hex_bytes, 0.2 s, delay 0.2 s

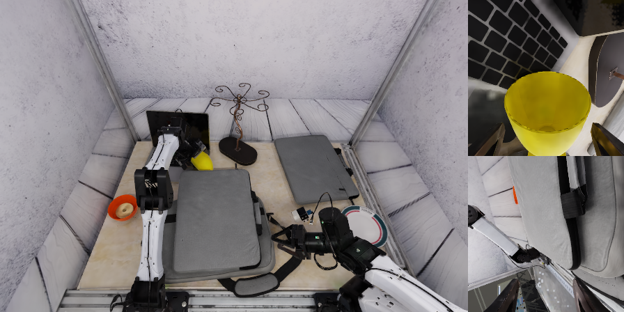R 148 723 279, -87 45 18, 44 89 -11, 53. L -157 795 687, 40 87 28, 71 -49 50, 86. Camera 876, 1 75 66, 100 -1 0

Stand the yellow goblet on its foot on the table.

8008008008008008006AD7F97FF8368008008000AE
